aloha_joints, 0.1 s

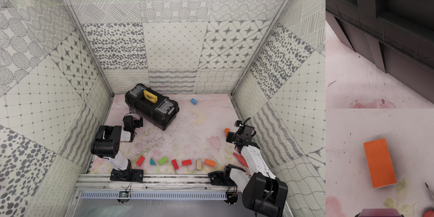R joints -17 54 25 -21 -1 -2, 249 -377 86, 60 -17 -78, -26 -97 1, 29. L joints 0 92 23 42 -5 2, 385 316 72, 88 8 -47, 6 -100 -5, 93. Camera -151 56 895, 61 4 -79, 4 -100 -2
[-0.001, 1.606, 0.404, 0.726, -0.088, 0.030, 1.00, -0.289, 0.949, 0.434, -0.374, -0.019, -0.043, 0.31]

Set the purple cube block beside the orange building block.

[-0.001, 1.606, 0.404, 0.726, -0.088, 0.030, 1.00, -0.302, 1.012, 0.270, -0.169, -0.066, -0.093, 0.19]
